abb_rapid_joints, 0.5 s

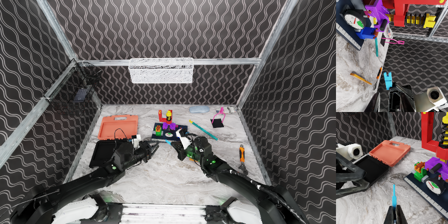R joints 34 70 33 19 -20 8, 285 -45 197, 54 78 -31, 75 -61 -25, 5. L joints -41 67 30 22 7 -92, 275 41 204, 65 -71 -27, 24 -16 96, 28. Camera -82 -44 870, 66 4 -75, 3 -100 -3
T_ROB_R: MoveAbsJ [34.0,70.4,32.6,19.0,-20.4,7.9], vmax, fine, tool0;
T_ROB_R: g_MoveTo 4.6;
T_ROB_L: MoveAbsJ [-41.4,66.8,29.5,22.0,6.8,-92.4], vmax, fine, tool0;
T_ROB_L: g_MoveTo 27.9;

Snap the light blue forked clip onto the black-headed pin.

T_ROB_R: MoveAbsJ [15.6,80.6,46.7,-0.4,-50.0,-20.4], vmax, fine, tool0;
T_ROB_R: g_MoveTo 0.0;
T_ROB_L: MoveAbsJ [-37.2,57.7,24.8,15.2,3.4,-85.5], vmax, fine, tool0;
T_ROB_L: g_MoveTo 28.1;
